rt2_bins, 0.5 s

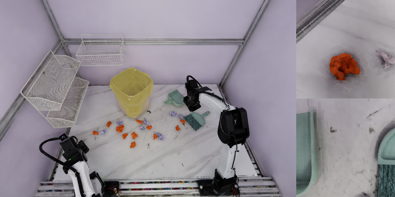R 459 -228 94, 35 -10 -93, -85 -46 -27, 39. L 186 452 69, 50 43 -75, 68 -74 3, 61. Camera -128 71 893, 63 -2 -77, -2 -100 1

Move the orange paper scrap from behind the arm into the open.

0 173 141 105 127 128 127 151 152 149 102 132 123 129 104
